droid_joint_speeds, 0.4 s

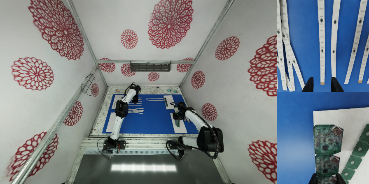R joints -2 78 48 -54 -1 0, 234 -314 63, 12 0 -99, -4 -100 0, 23. L joints -23 139 129 -80 0 -112, 431 121 70, 1 0 -100, 100 -2 1, 24. Camera -94 83 881, 65 0 -76, 0 -100 0

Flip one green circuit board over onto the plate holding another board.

[0.01, 0.01, 0.00, 0.01, 0.01, 0.01, 0.81, 0.00, 0.00, 0.00, 0.00, 0.00, 0.00, 0.75]
